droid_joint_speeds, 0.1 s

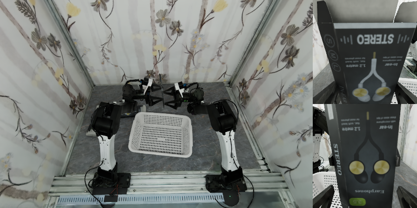R joints 18 133 81 80 -76 32, 422 12 204, -11 99 11, 99 11 -9, 95. L joints -12 120 72 71 75 -25, 418 43 247, 1 -100 8, -100 -1 3, 89. Camera -155 44 883, 61 3 -79, 2 -100 -2

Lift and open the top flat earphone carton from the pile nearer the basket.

[0.00, 0.02, 0.06, 0.03, -0.03, 0.01, 0.00, -0.01, 0.00, 0.00, -0.01, 0.00, 0.01, 0.08]
